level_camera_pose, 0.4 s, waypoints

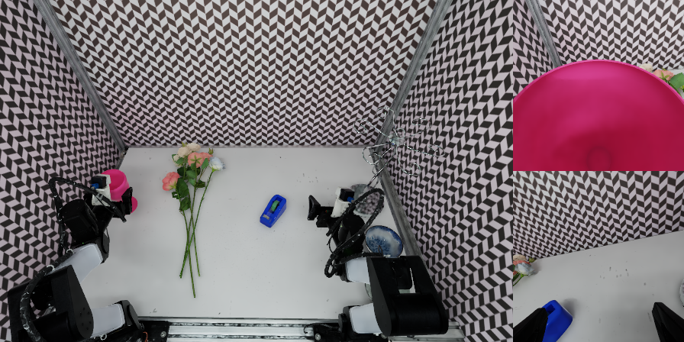R 211 731 490, -16 13 98, 96 24 12, 93. L -463 687 506, -1 20 98, 99 14 -2, 78. Camera 869, -1 77 64, 100 2 0
R553683373484513598596524512093 L384672377499520598599514498078

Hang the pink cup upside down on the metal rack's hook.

R542680367454515588578553532093 L411660375528496596583552478072
